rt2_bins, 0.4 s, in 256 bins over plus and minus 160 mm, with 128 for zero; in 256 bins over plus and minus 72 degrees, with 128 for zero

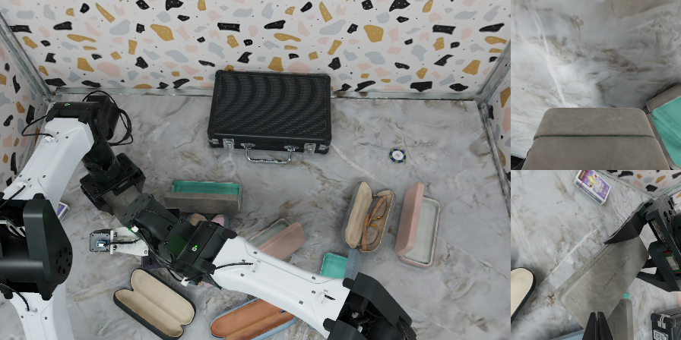R 293 211 161, 42 56 -71, 86 -1 51, 0. L 387 284 92, -15 -11 -98, 68 -73 -2, 66. Camera -12 -9 933, 50 2 -87, 3 -100 0

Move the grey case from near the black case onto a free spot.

0 128 128 127 128 128 128 255 128 129 128 128 128 128 184
